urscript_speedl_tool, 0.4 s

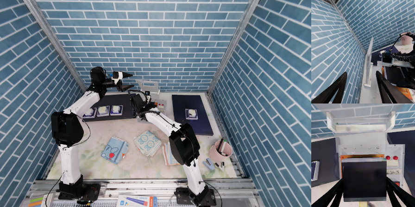R -49 650 506, 10 69 72, 99 -1 -14, 87. L -146 473 577, 98 1 19, 16 48 -86, 66. Camera 800, 1 77 64, 100 -1 0

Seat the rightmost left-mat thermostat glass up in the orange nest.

speedl(in_tool([-0.005, 0.000, 0.005, 0.00, 0.00, 0.00]), a=5) # right
rq_move(130) # right
speedl(in_tool([0.000, 0.000, 0.000, 0.00, 0.00, 0.00]), a=5) # left
rq_move(75) # left
